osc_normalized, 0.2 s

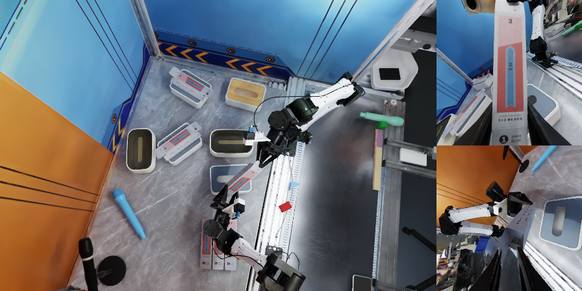R 147 -74 283, 29 86 -43, 38 -51 -77, 25. L 233 30 172, -12 -99 -9, -86 14 -49, 48. Camera 250 190 1299, 6 -28 -96, -98 -20 0

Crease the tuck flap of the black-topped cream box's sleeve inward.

[0.002, 0.003, -0.004, -0.003, -0.002, -0.011, 0.49, 0.000, 0.000, 0.000, 0.000, 0.000, 0.000, 0.22]
